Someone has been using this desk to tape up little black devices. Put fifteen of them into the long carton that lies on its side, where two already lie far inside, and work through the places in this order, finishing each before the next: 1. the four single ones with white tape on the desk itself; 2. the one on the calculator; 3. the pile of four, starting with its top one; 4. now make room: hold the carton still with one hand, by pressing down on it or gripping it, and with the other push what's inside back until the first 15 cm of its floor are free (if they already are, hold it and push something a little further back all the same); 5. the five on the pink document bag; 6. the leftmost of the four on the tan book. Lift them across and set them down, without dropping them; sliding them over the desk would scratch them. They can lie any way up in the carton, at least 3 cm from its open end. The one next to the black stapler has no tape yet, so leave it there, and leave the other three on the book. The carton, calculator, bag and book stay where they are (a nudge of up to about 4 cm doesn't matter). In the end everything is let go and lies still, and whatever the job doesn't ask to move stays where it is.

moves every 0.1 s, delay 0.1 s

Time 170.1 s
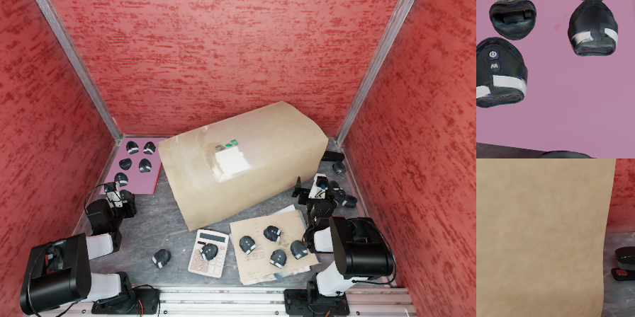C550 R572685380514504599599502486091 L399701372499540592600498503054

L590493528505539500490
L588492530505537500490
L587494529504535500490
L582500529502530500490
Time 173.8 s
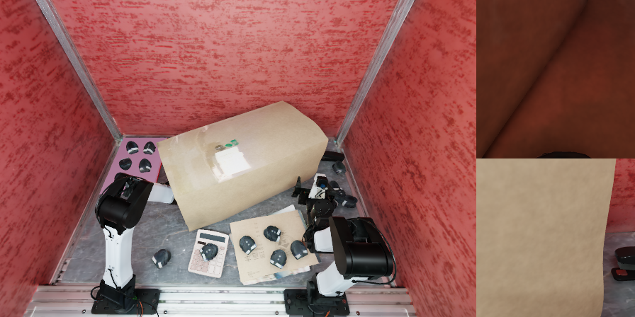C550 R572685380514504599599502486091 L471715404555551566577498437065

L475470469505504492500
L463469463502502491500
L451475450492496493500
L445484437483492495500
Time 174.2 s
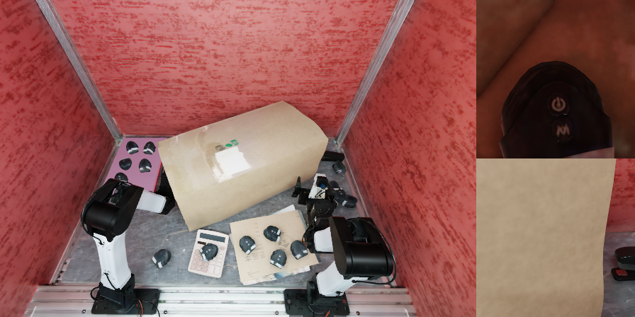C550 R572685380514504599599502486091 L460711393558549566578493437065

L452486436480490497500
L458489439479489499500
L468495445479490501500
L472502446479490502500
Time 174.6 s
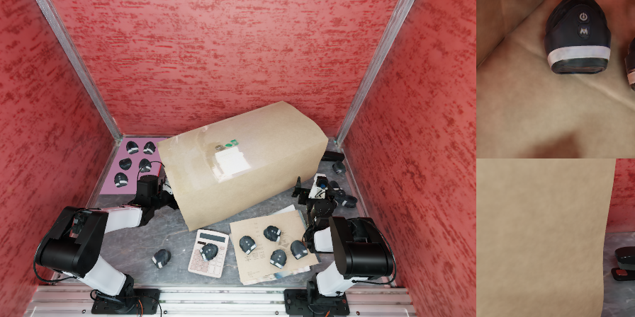C550 R572685380514504599599502486091 L447703377552556565583484447065

L474507448479490503525
L475509448479490504525
L476508450480490505514
L477507450480491506500
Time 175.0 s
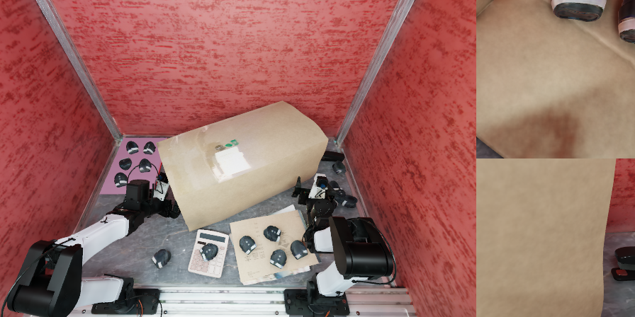C550 R572685380514504599599502486091 L442700365545566560587480456090

L478507448481492507500
L479507447481492508500
L481502447482494509500
L482499447483495510500
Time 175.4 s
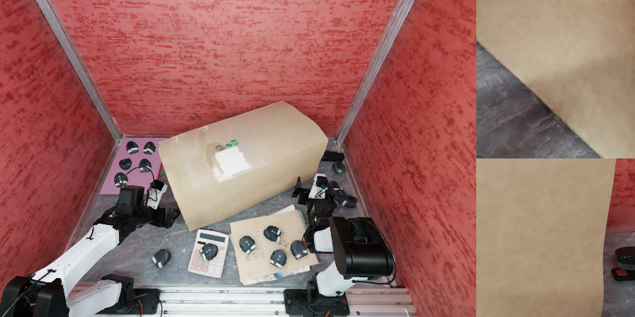C550 R572685380514504599599502486091 L436699352537576553591481464090

L485496446483498512500
L486494444483499513500
L485493440482502515500
L484492438482503516500
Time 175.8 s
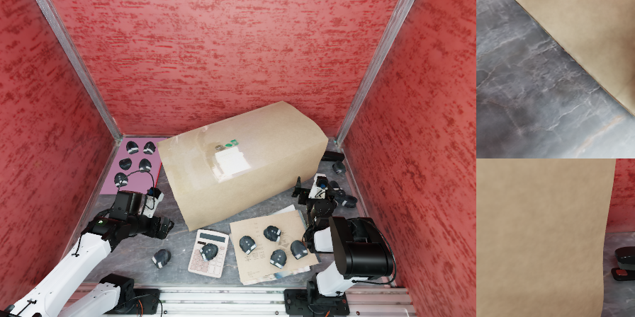C550 R572685380514504599599502486091 L434695339529586543593487465090

L483491437482506517500
L483491436483509518500
L483490438484512518500
L484489440485514517500
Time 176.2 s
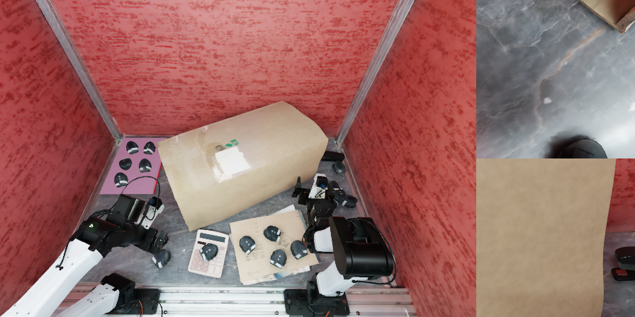C550 R572685380514504599599502486091 L433690322519594528588496452090

L490489456489512512500
L496490470494510507500
L495494482496504504500
L494497488498501502500
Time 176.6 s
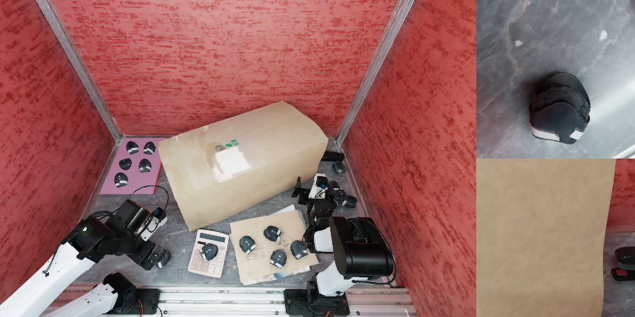C550 R572685380514504599599502486091 L434686315517596522581498442090

L492500491498498502500
L492500492498498502500
L492500493
L492500493
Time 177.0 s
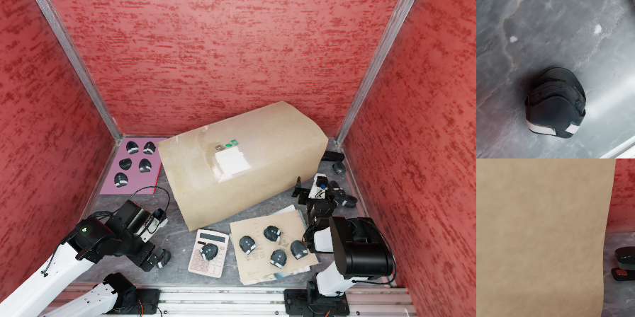C550 R572685380514504599599502486091 L434686315517596521582498442090

L494499494
L496499496
L498499498
hold
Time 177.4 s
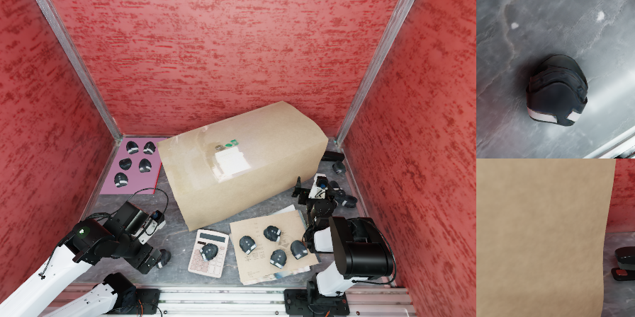C550 R572685380514504599599502486091 L432686313515597520582499443090

hold
hold
hold
L505503506505501497500
L509505512509501494500
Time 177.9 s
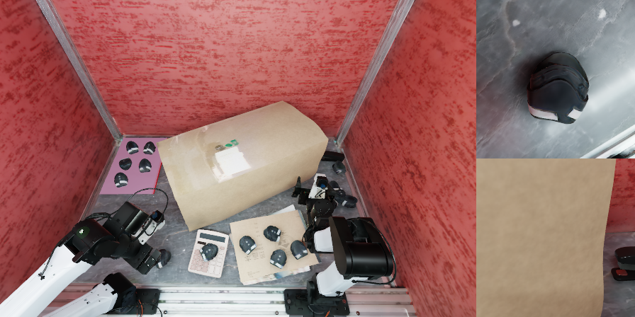C550 R572685380514504599599502486091 L432686313515597520582499443090

L511518515513501491500
L511531515515502489500
L510545513514501490500
L511550514514501490500
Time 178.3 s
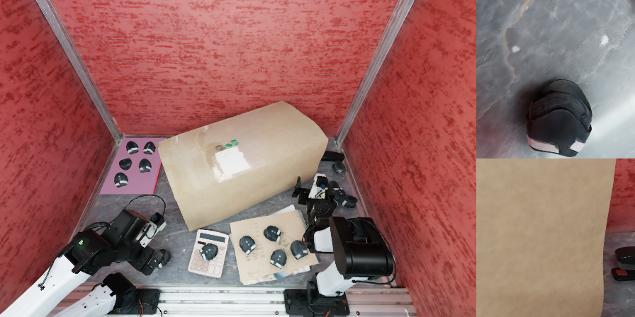C550 R572685380514504599599502486091 L434697315524591533582499443090

L511548515509501493500
L511543515506501496500
L511531515504501497500
L510525513503501497500
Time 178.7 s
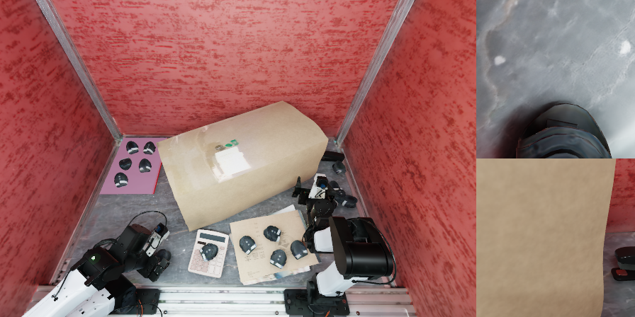C550 R572685380514504599599502486091 L435710317525590535582499443090

L505522506501501499500
L501522500498501501500
L500516498
L501511499
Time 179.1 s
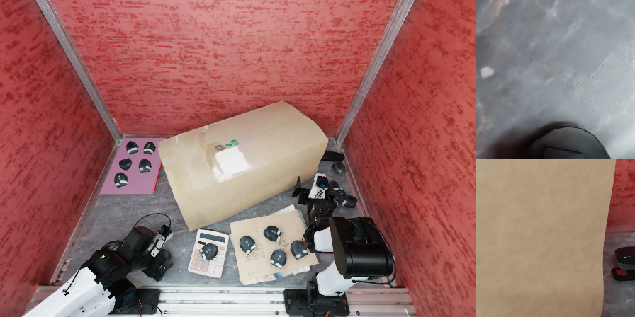C550 R572685380514504599599502486091 L435715317524591534582499443090

L501507500
L501506500
L501507499
L501507499
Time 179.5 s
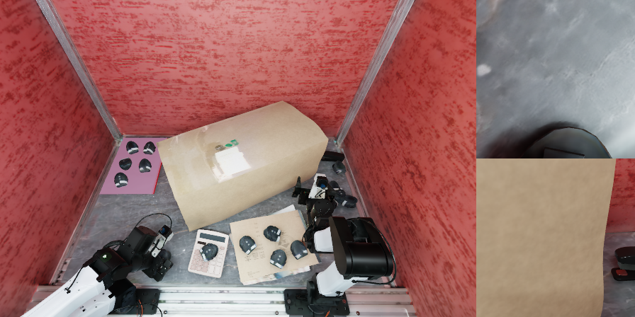C550 R572685380514504599599502486091 L435716318525591534582499443090

L501506499
L501503499
hold
hold
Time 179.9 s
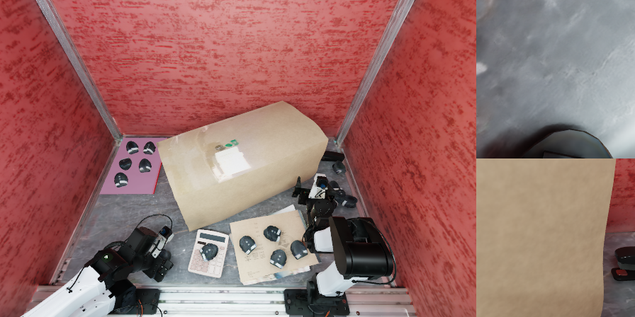C550 R572685380514504599599502486091 L435717318524591534582499443090

hold
hold
L500500499500501500460
L500500499500501500460
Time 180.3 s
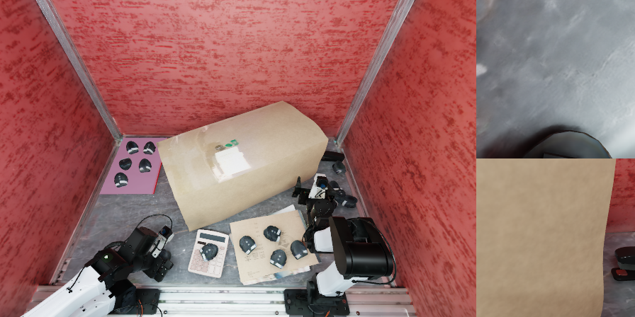C550 R572685380514504599599502486091 L435717318525591534582499443072

L500500500500501500460
L500500500500500500460
L500500500500500500460
L500500500500500500460
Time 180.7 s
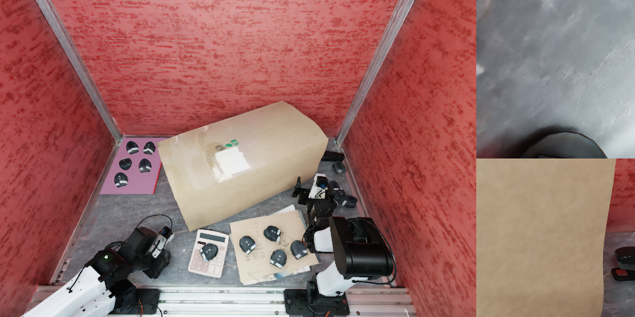C550 R572685380514504599599502486091 L435717318525591534582499442055

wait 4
L497497496498500501490
L494494491496500503490
L496485489495501502490
L498476489496503501490
L510462512503501492490
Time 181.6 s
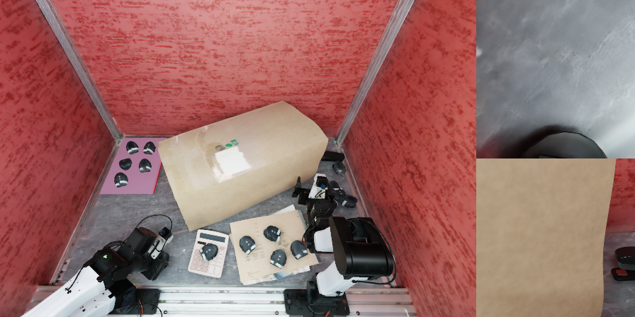C550 R572685380514504599599502486091 L434715315523592530581498442055

L519453532508499484490
L518457551510498481490
L517462563512499481490
L517469567514506482490
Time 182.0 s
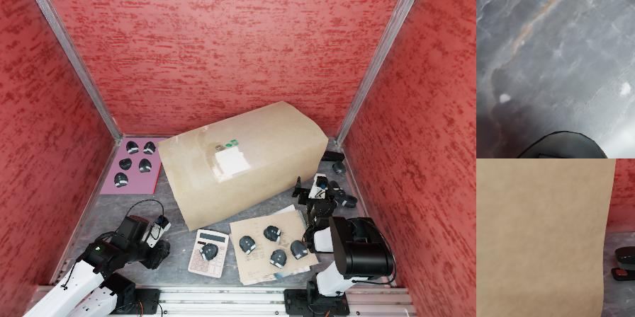C550 R572685380514504599599502486091 L436705326533587536585489448055

L519471569517512483490
L521472569521518484490
L522472570524521485490
L524473569527524486490
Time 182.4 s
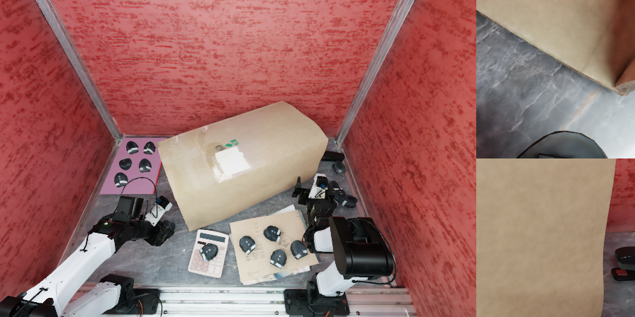C550 R572685380514504599599502486091 L439705343547580537578481440055

L526471570530526487490
L531475571532528488490
L533479572533528489490
L534488567528523492490
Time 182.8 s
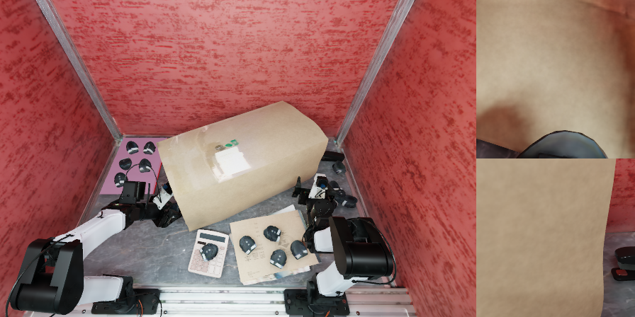C550 R572685380514504599599502486091 L447705362564567537560487421055

L533493562523518495490
L532499550515510498490
L533504541508505500490
L533504530504502500490
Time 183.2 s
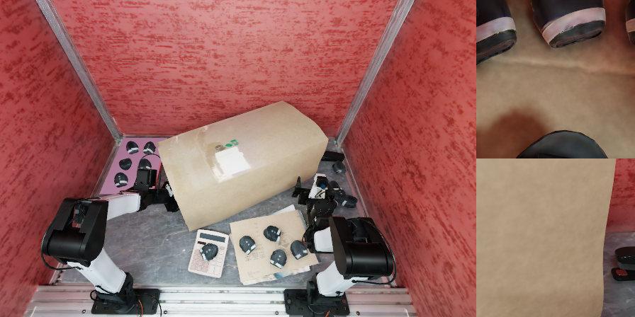C550 R572685380514504599599502486091 L456708377571560536548496413055

L532504527
L528501522502499500490
L526500520501499500490
L519504515499499503490
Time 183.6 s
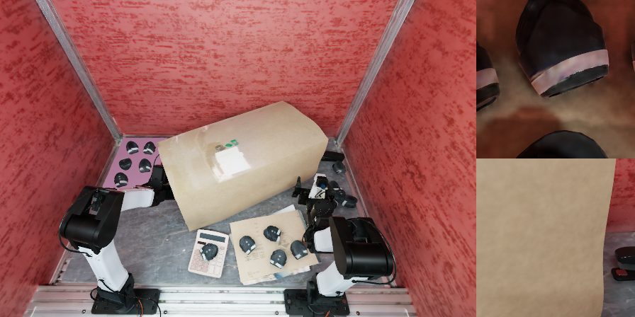C550 R572685380514504599599502486091 L465711381571561534546496411055

L515510512497499506490
L513509510498500505490
L514506509498501504490
L510503508
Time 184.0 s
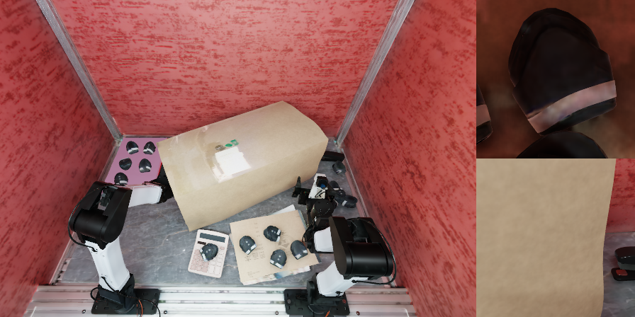C550 R572685380514504599599502486091 L469713383569565533545497411055

L507500507
L504500505
L503501504
L503500505
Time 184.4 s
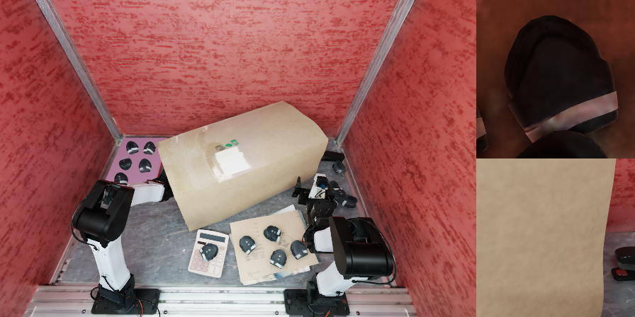C550 R572685380514504599599502486091 L470713384568565532545497411055

L503500505
L503500504500499500514
L502500502500500500512
L501501501500500500511
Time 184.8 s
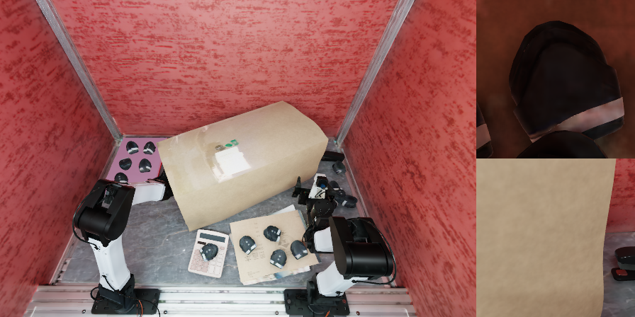C550 R572685380514504599599502486091 L471713385568566532545497411066

hold
hold
hold
hold
